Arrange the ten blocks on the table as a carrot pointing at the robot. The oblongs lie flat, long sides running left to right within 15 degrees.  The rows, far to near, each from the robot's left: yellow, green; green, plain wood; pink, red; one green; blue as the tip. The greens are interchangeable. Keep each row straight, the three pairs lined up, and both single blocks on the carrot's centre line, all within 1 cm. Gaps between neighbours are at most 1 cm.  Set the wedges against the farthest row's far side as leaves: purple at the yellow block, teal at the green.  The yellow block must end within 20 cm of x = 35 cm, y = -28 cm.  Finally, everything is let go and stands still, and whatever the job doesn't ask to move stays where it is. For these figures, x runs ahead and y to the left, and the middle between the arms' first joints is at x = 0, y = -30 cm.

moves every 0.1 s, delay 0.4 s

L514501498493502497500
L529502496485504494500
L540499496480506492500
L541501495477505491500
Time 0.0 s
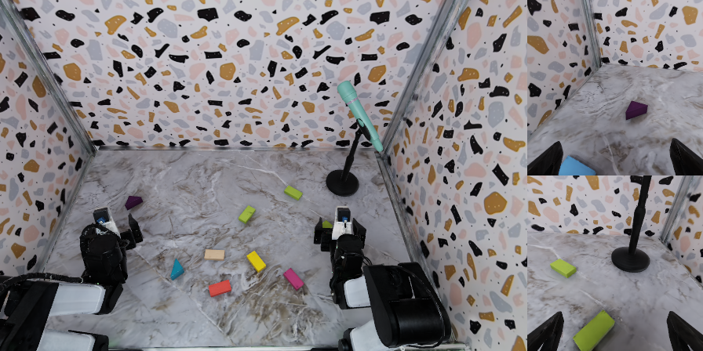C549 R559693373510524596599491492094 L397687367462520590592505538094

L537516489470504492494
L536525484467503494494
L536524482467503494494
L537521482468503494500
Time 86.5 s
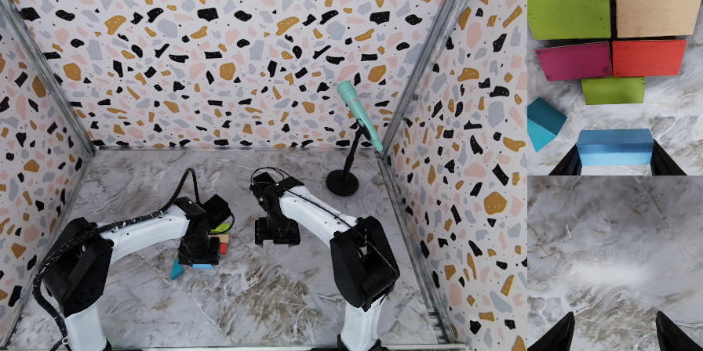C549 R513698354500600501600500502074 L463707344500600499600500502057

L500514498
L499512500
L498511502
L497509502
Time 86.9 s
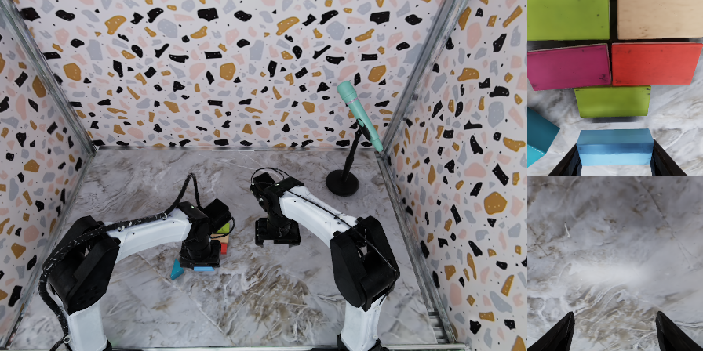C549 R514698354500600501600500502074 L463711344500600499600500502057

L498506500
L498504499
L498502499
L498502499
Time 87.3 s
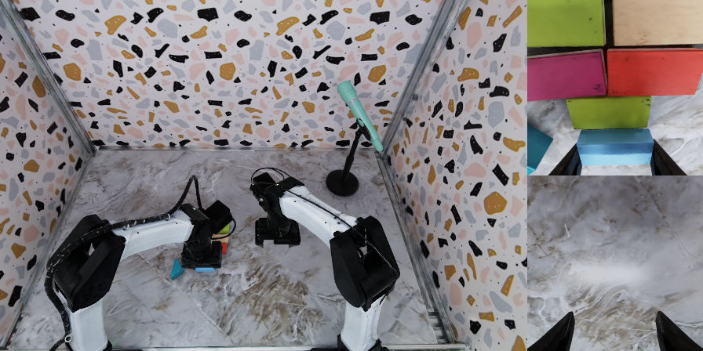C549 R514698354500600501600500502074 L463714345500600499600500502057

L497502499
L497502499
L497502499
L497502499
L498502498
L499501499
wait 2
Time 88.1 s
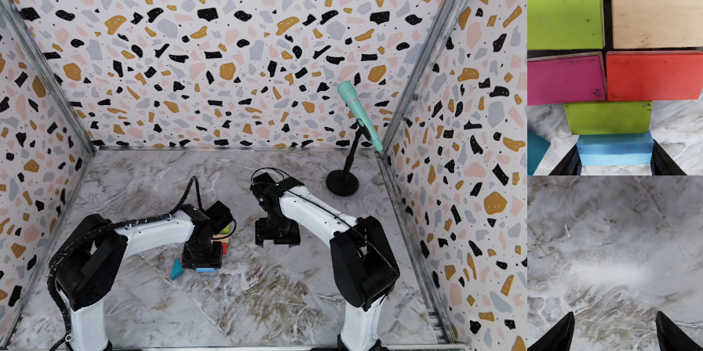C549 R514698354500600501600500502074 L463715345500600499600500503057

hold
L500500500500500500514
L500500500500500500512
L500500500500500500509
hold
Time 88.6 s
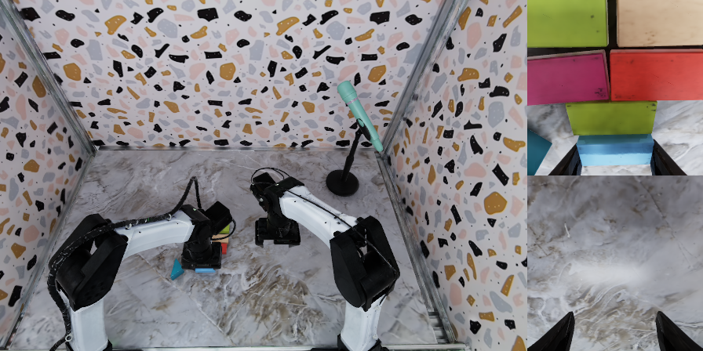C549 R514698354500600501600500502074 L463715345500600499600500503057

hold
hold
L500480500
L500460500
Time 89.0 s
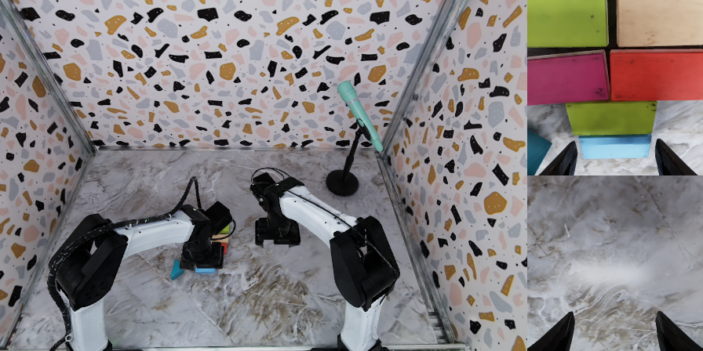C549 R514698354500600501600500502074 L463715345500600499600500503068

L496453501502501499500
L492451501504501498500
L476460496507503499492
L464468494510505500492
L455482493512507501487
L455492495513508501491
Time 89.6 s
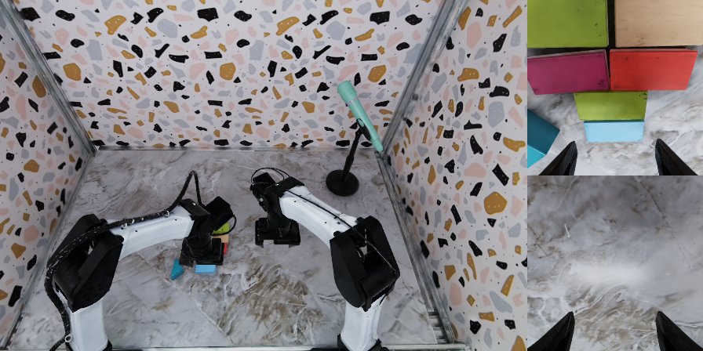C549 R514698354500600501600500502074 L463708346500600499600500502068

L470496502512507500495
L483500507512506499500
L492502510511506498500
L496507509509504498500
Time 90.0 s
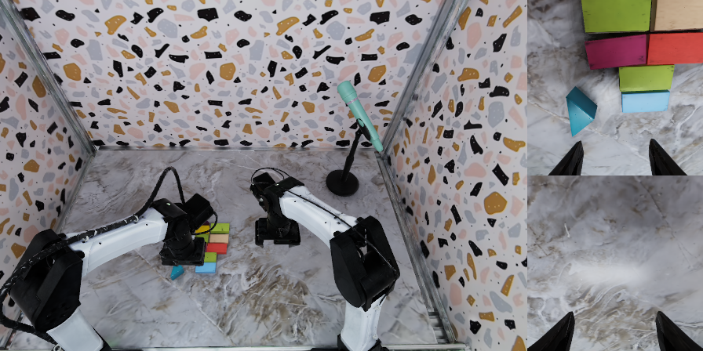C549 R514698354500600501600500502074 L451702342500600504600500500055

L499508510508503498500
L503507511507502498500
L503503511507501498500
L503503509506500499500
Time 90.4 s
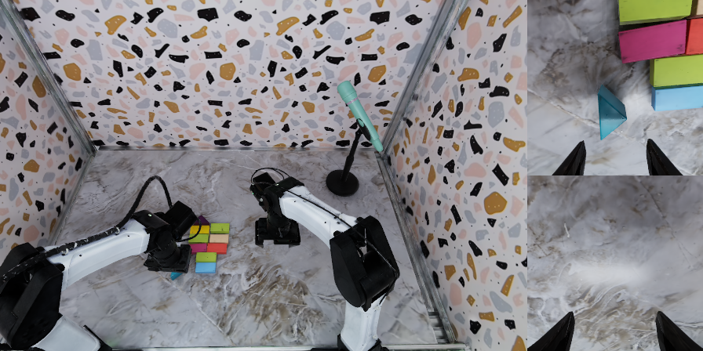C549 R514698354500600500600500502074 L444705340499600509600501495053

L502504508505500500500
L501506506504500500500
L501507506503500500500
L501506505
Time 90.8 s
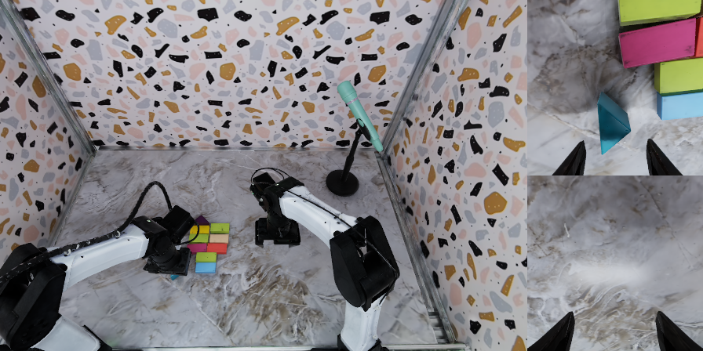C549 R514698354500600500600500502074 L444709341501599512600500493053

L501504506
L501503505503500500500
L501502505
L500501504
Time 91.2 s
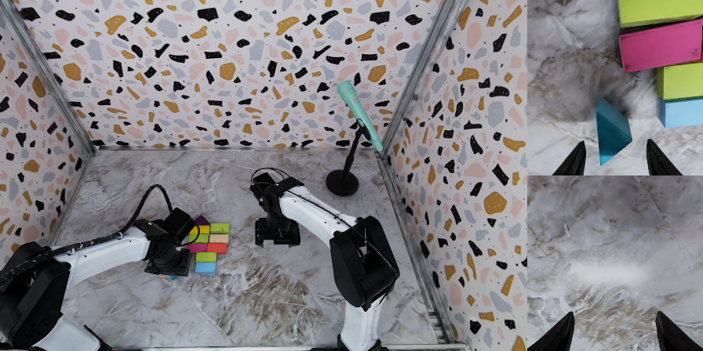C549 R514698354500600500600500502074 L444711341501599513600500493053

L500499504
L500498504
L500498504
L500498504
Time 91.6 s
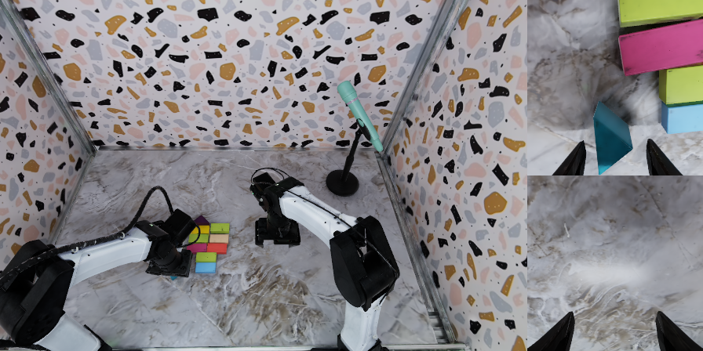C549 R514698354500600500600500502074 L444713341501599513600500493053

L500498504
L500499503
L500499502
hold
hold
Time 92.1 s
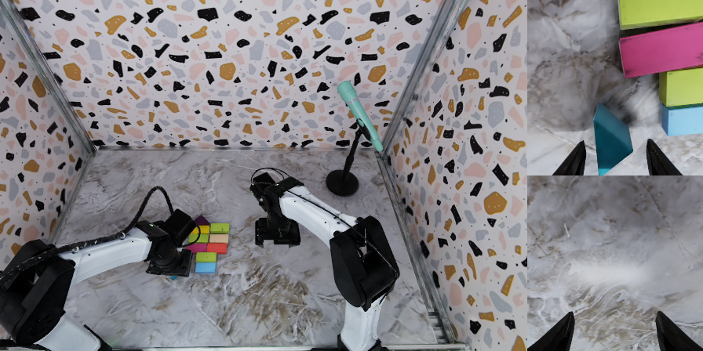C549 R514698354500600500600500502074 L444713342501599514600500493053

hold
hold
L500499500500500500468
L500499500500500500468
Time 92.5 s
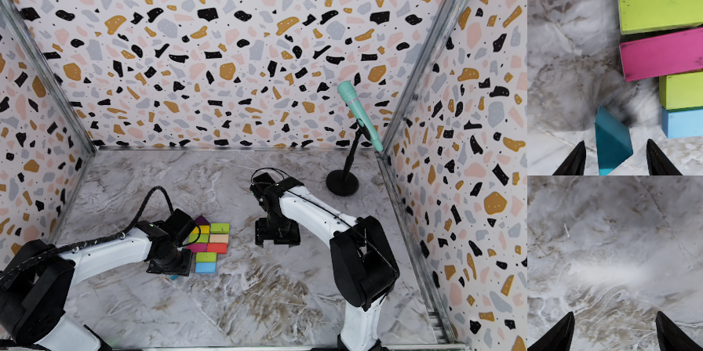C549 R514698354500600500600500502074 L444713343501599515600500493053

L501499500500500500483
L501499500500500500493
L501499500500500500493
L500499500500500500493
L500485500
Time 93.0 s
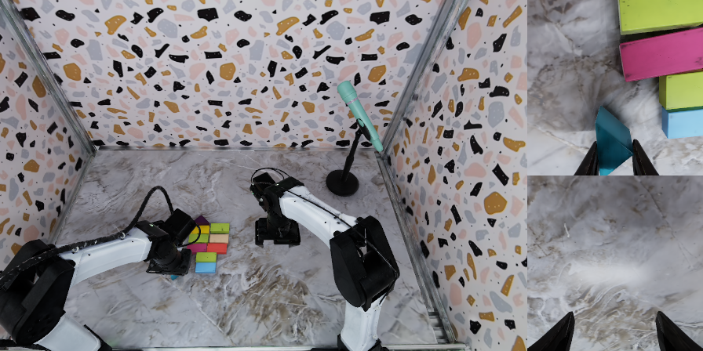C549 R514698354500600500600500502074 L444713343501599515600500493028

L500471500
L505460506501503499490
L510453514502505499490
L515462522501510499504
L518473526499514501500
L514487521497513502490
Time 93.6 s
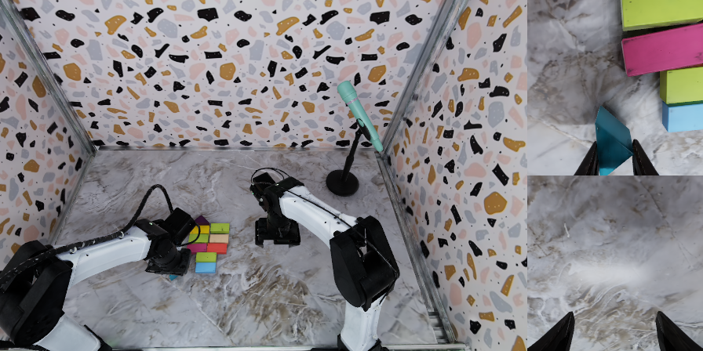C549 R514698354500600500600500502074 L444708343500599515600501493028

L516498522495515502490
L518501525496517501504
L520500529497517500500
L523499532498518499490
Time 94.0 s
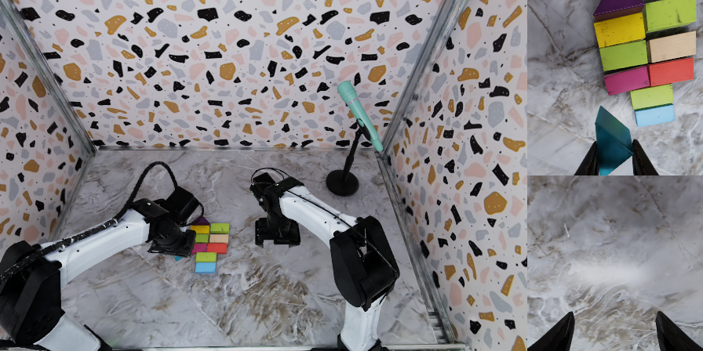C549 R514698354500600500600500502074 L449697351503598519599500485028

L524499533498518499490
L523499532498517499490
L523501532498518499504
L523502532498519499500
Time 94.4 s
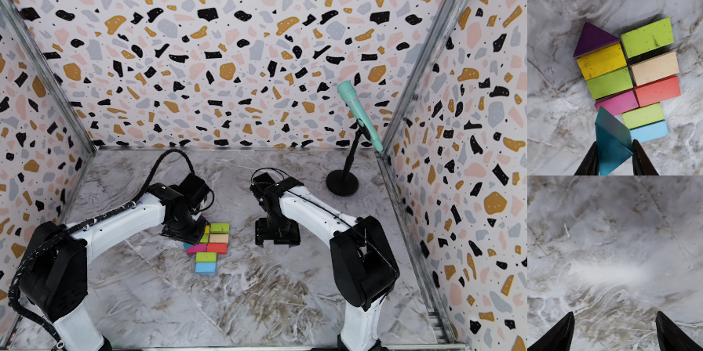C549 R514698354500600500600500502074 L454697360503599517595502470028

L521502530497518499490
L522505530497518499490
L522508530497519500490
L520510525497517500490
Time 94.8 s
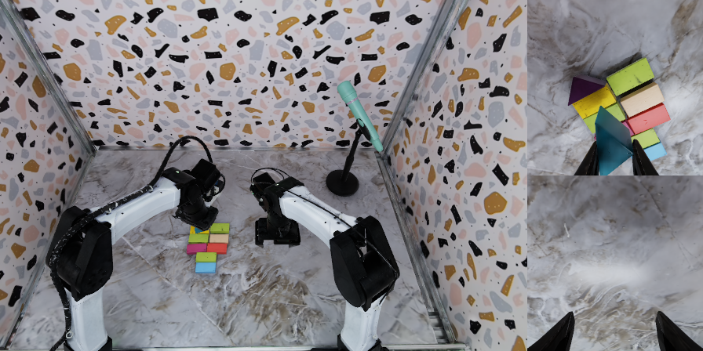C549 R514698354500600500600500502074 L462697372506598517589502455028

L515516518496514500490
L511521511496511499490
L507526505496508499490
L505529502497505498504
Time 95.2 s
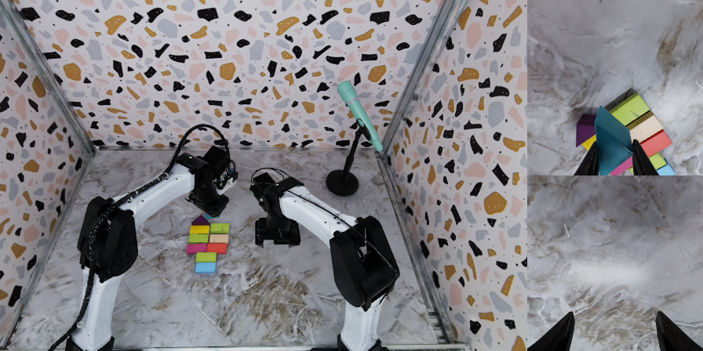C549 R514698354500600500600500502074 L469698384509598517580503441028

L505523502498503498500
L505523502498502497490
L505523503498501497490
L504521502498500497490
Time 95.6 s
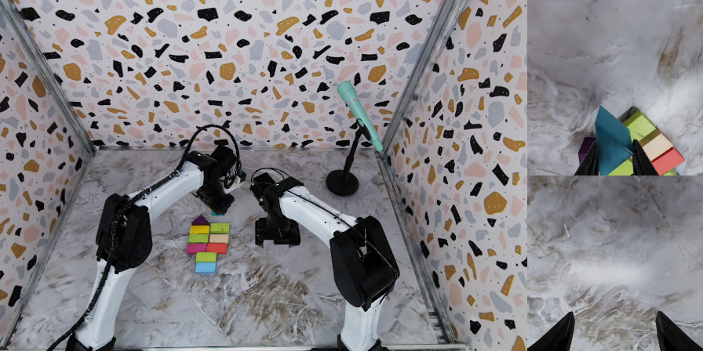C549 R514698354500600500600500502074 L471703387508599514574503433028

L503520499498500498504
L503515497498500498500
L503512495498500498490
L504508493
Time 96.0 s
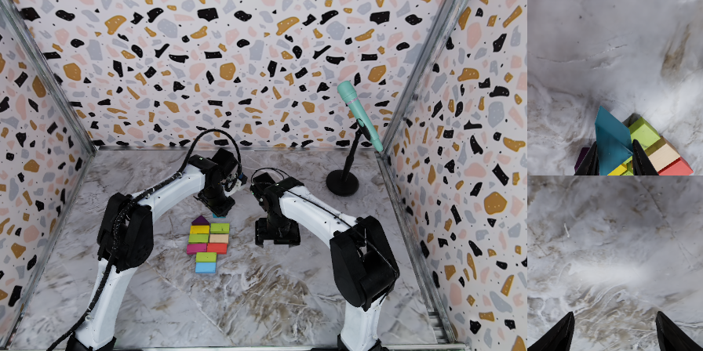C549 R514698354500600500600500502074 L472707388509599514573503431028

L505505493499500497490
L506501493500500497490
L507495493501500496490
L506496491501500496490
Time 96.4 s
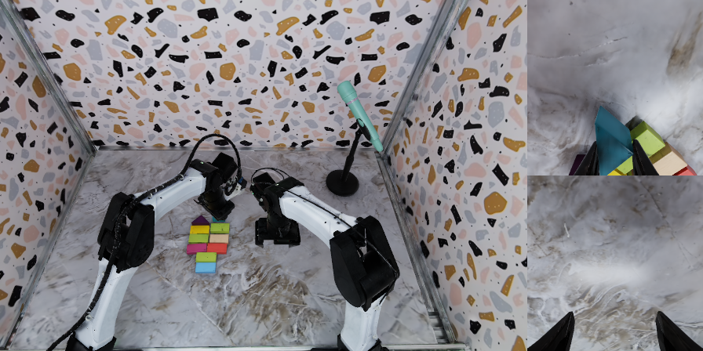C549 R514698354500600500600500502074 L471711387508599512573502431028

L506496491500500497490
L507496493499500497490
L507496495499500497490
L507496495499500497490
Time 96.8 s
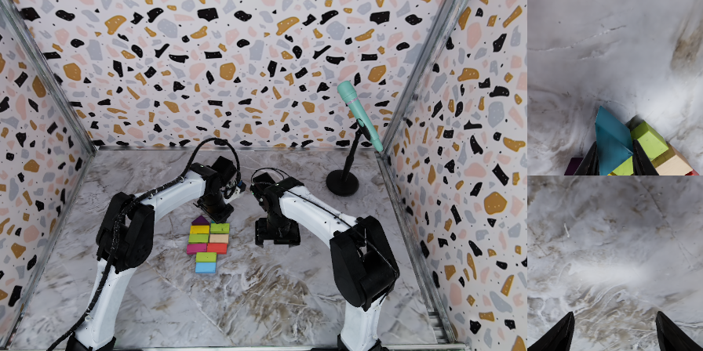C549 R514698354500600500600500502074 L470713385508599512573502431028

L507496495499500497490
L507496495499500497490
L507496495
L506496495
L504496497
L502496500
L500496502
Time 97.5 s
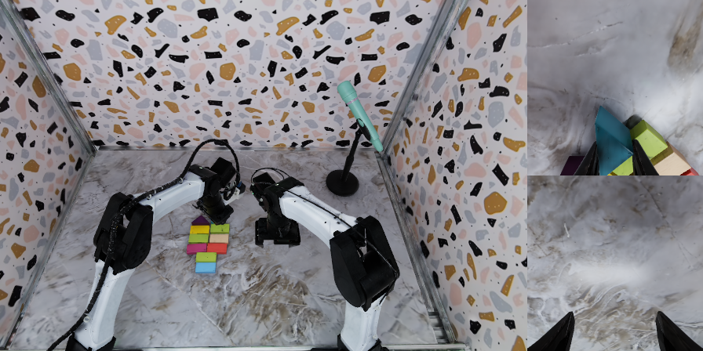C549 R514698354500600500600500502074 L471713384509599512573502431028

L499496503
L499496503
L499497503
L499498502
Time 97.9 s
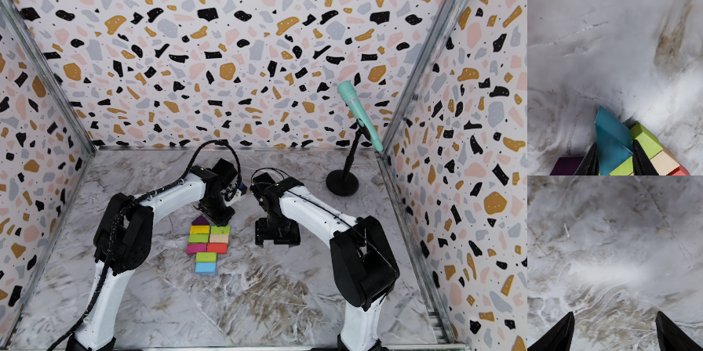C549 R514698354500600500600500502074 L472713383511599510572499431028

L499499502
L499499502
L499499502
hold
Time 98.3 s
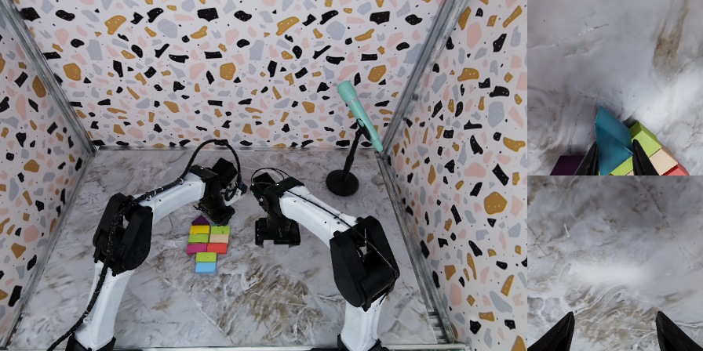C549 R514698354500600500600500502074 L472712383511599511572500431028

L500499501501500500514
L500499501501500500512
L500499501501500500508
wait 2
L499502501
L500482500
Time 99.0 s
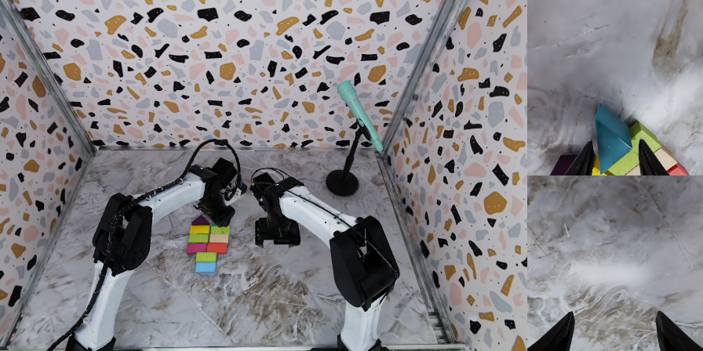C549 R514698354500600500600500502074 L472711383511599511572500431039

L500462500
L493454498
L486453497
L470469488498500501510
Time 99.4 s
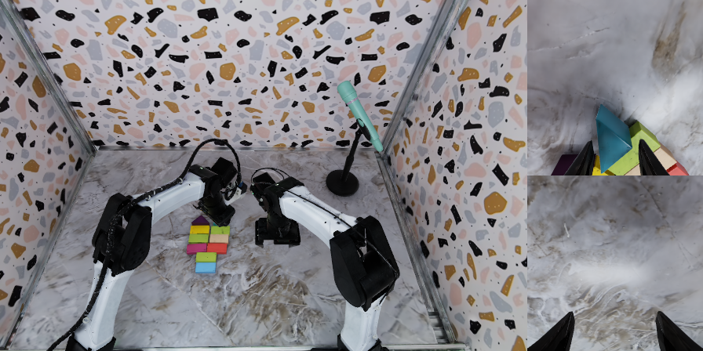C549 R514698354500600500600500502074 L472711383511599512572500431039

L458483487496500502510
L457495487496500503506
L456503486495502503511
L459506485496503502511
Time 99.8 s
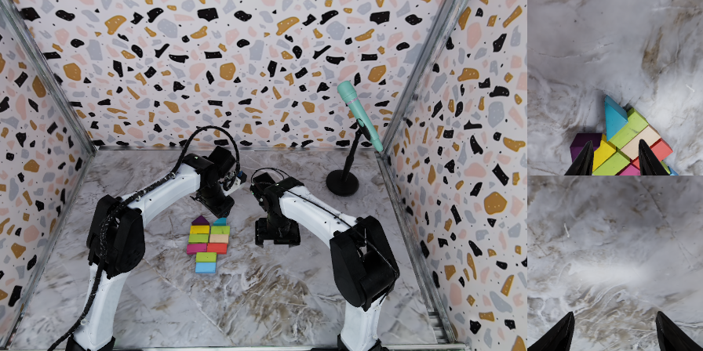C549 R514698354500600500600500502074 L472698384513598515573501431041

L460506486497504501506
L463505490498503499511
L470505494500504498511
L477507495500504498506
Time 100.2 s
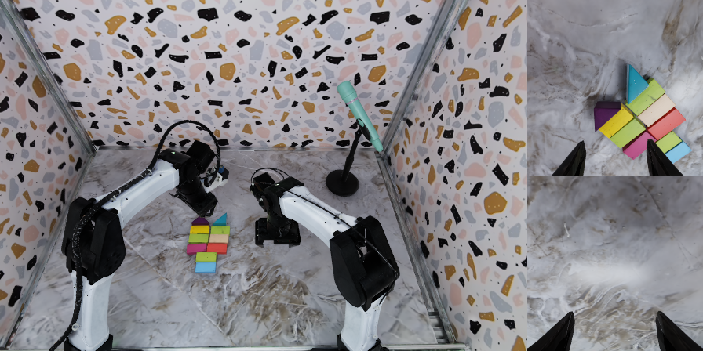C549 R514698354500600500600500502074 L458694381511598514575501433055

L482508495499504498500
L486507496499504498500
L491506498499504498500
L494507497499503498500
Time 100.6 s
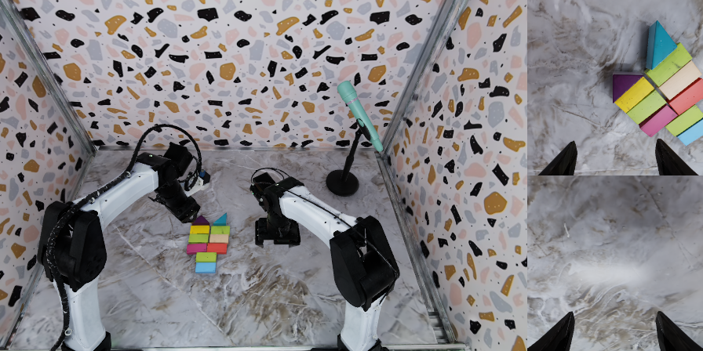C549 R514698354500600500600500502074 L445694378510599513575501434069

L496508497499503498500
L495510496499503498500
L495510497499502498500
L495510498
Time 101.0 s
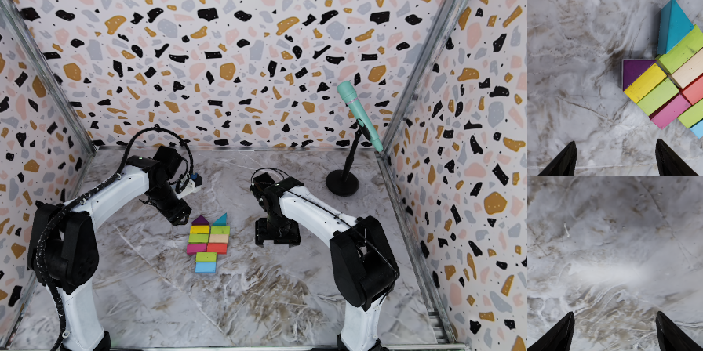C549 R514698354500600500600500502074 L440695377510599513574501433069

L496509498
L498507498
L499505498
L500504498499502499500
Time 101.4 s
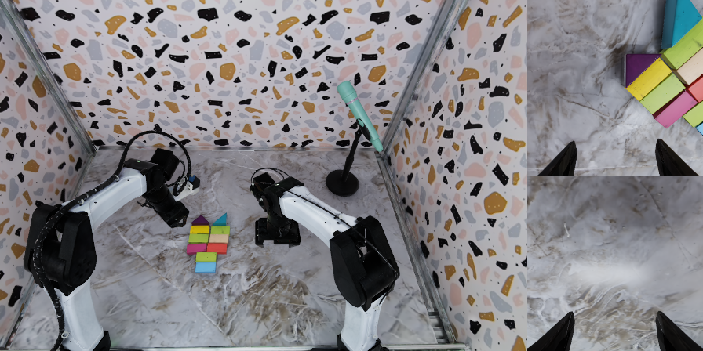C549 R514698354500600500600500502074 L439697376510599513574501433069

L500504498498502499500
L500503498
L500503498
L500503498
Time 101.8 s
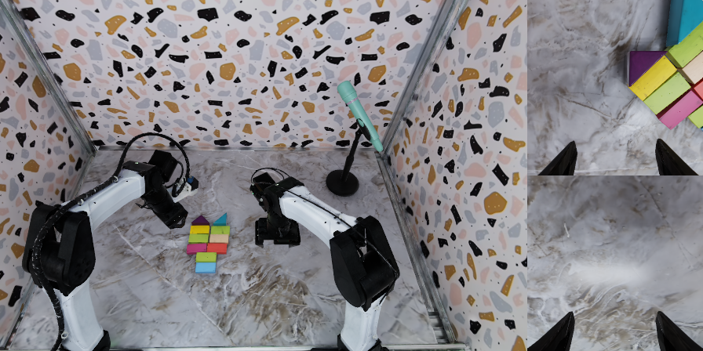C549 R514698354500600500600500502074 L438698376511599513574501432069

L500503498
L500503498
L499503498
L499503499
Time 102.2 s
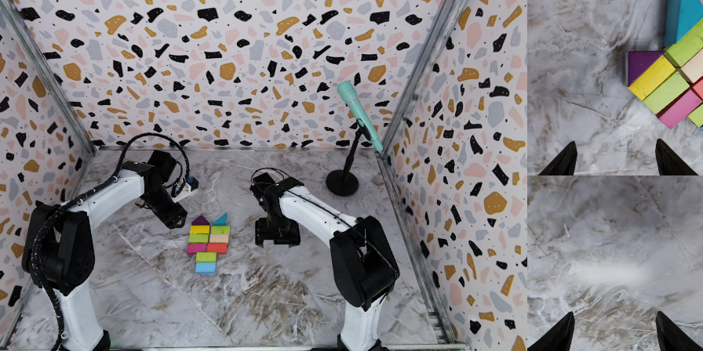C549 R514698354500600500600500502074 L438699376512598513573500431069

L500502499
L500502499
L500502500
L500502501
L500502501
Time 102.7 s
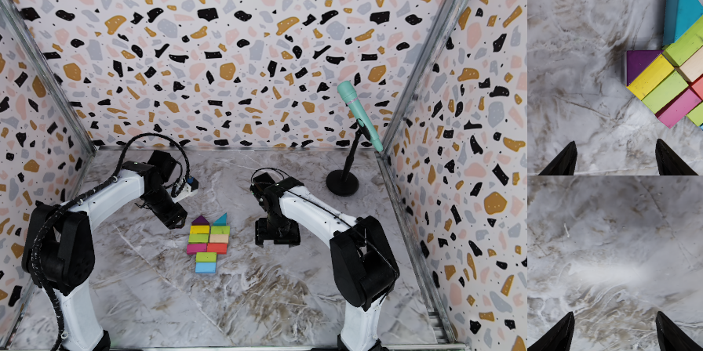C549 R514698354500600500600500502074 L438699376512599512573500431069

L500502501
hold
hold
hold
hold
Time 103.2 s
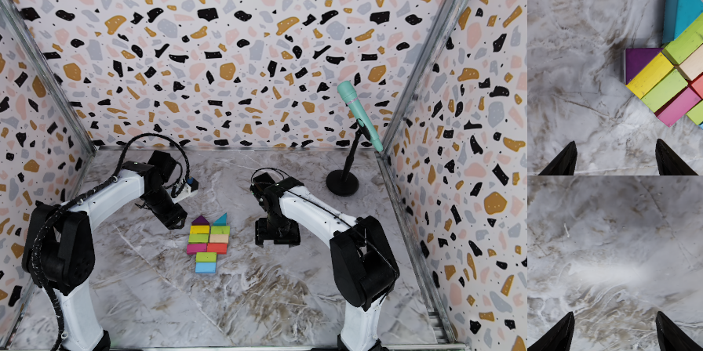C549 R514698354500600500600500502074 L438699375512599511573499431069

hold
hold
hold
hold
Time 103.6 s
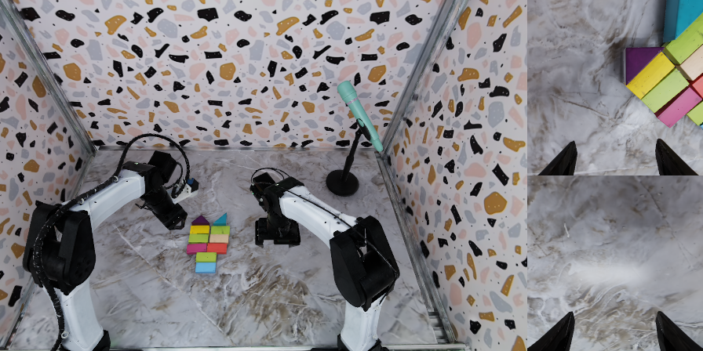C549 R514698354500600500600500502074 L438699375512599511573499431069

hold
hold
hold
hold
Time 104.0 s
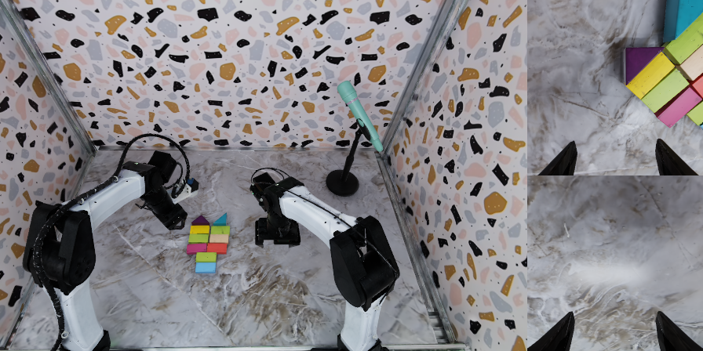C549 R514698354500600500600499502074 L438699375512599511573499431069

hold
hold
hold
hold
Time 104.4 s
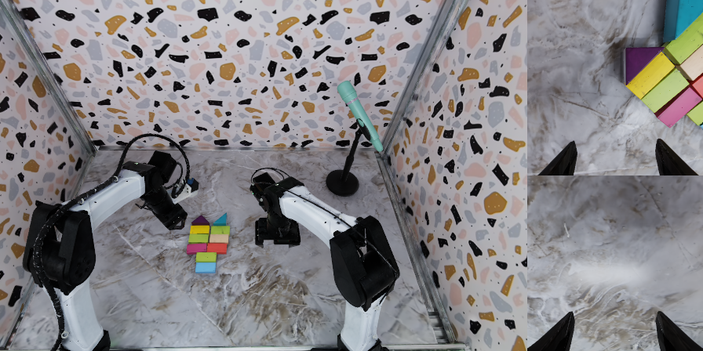C549 R514698354500600500600499502074 L438699375512599511573499431069

hold
hold
hold
hold
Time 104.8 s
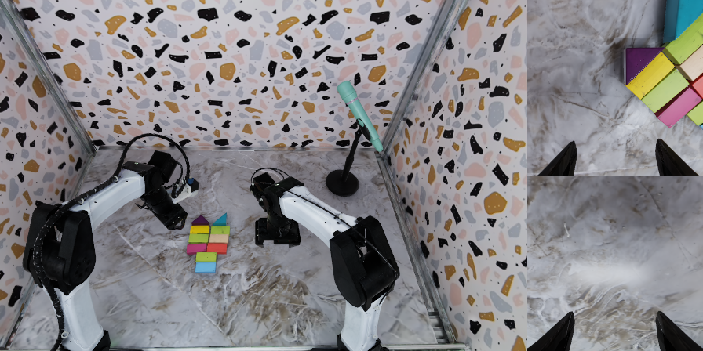C549 R514698354500600500600499502074 L438699375512599511573499431069

done
